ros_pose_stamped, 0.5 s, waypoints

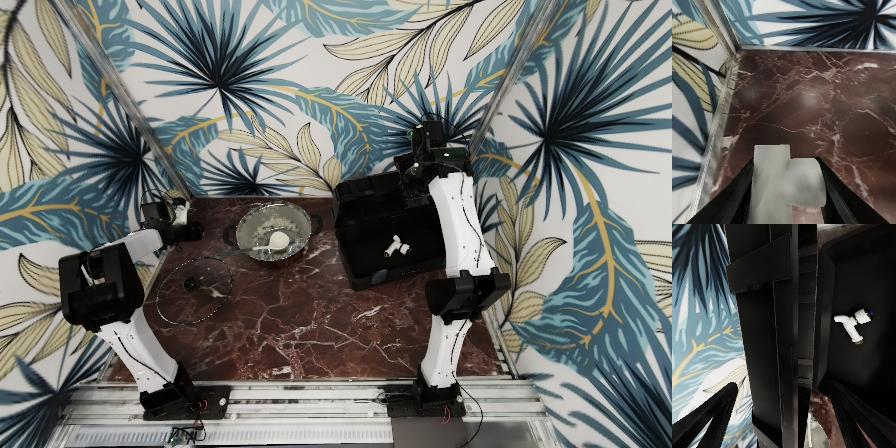R 493 -272 316, 62 0 -78, -76 -22 -61, 92. L 513 445 71, 68 3 -73, 5 -100 1, 57. Camera -39 -63 796, 62 -2 -78, -1 -100 1
right_pose: {position: {x: 0.4930, y: -0.2724, z: 0.3157}, orientation: {x: -0.737, y: 0.590, z: -0.258, w: 0.206}}
right_gripper: {position: 0.0925}
left_pose: {position: {x: 0.5130, y: 0.4448, z: 0.0715}, orientation: {x: -0.929, y: -0.026, z: -0.368, w: 0.007}}
left_gripper: {position: 0.0569}

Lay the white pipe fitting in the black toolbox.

right_pose: {position: {x: 0.4931, y: -0.2724, z: 0.3156}, orientation: {x: -0.737, y: 0.590, z: -0.257, w: 0.206}}
right_gripper: {position: 0.0928}
left_pose: {position: {x: 0.4730, y: 0.2953, z: 0.1883}, orientation: {x: -0.911, y: 0.091, z: -0.402, w: 0.006}}
left_gripper: {position: 0.0156}
